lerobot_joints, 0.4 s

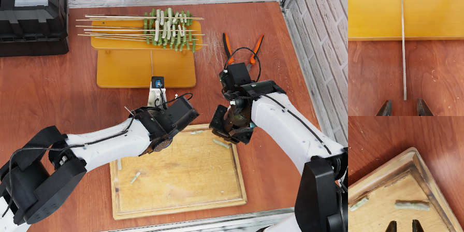R joints 14 95 65 -56 -2 39, 292 -233 70, 4 4 -100, -44 -89 -5, 15. L joints -54 128 90 -24 -33 -46, 375 -56 36, 67 1 -75, 1 -100 0, 27. Camera -4 -5 872, 40 -11 -91, -5 -99 10
{"right_j1.pos": 13.6, "right_j2.pos": 95.2, "right_j3.pos": 64.5, "right_j4.pos": -55.9, "right_j5.pos": -1.6, "right_j6.pos": 39.1, "right_grip.pos": 17, "left_j1.pos": -53.8, "left_j2.pos": 128.1, "left_j3.pos": 89.9, "left_j4.pos": -23.8, "left_j5.pos": -33.0, "left_j6.pos": -45.7, "left_grip.pos": 30}

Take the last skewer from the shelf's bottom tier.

{"right_j1.pos": 13.6, "right_j2.pos": 96.9, "right_j3.pos": 63.5, "right_j4.pos": -56.6, "right_j5.pos": -0.2, "right_j6.pos": 41.1, "right_grip.pos": 17, "left_j1.pos": -54.1, "left_j2.pos": 129.4, "left_j3.pos": 91.0, "left_j4.pos": -22.7, "left_j5.pos": -36.0, "left_j6.pos": -46.0, "left_grip.pos": 31}
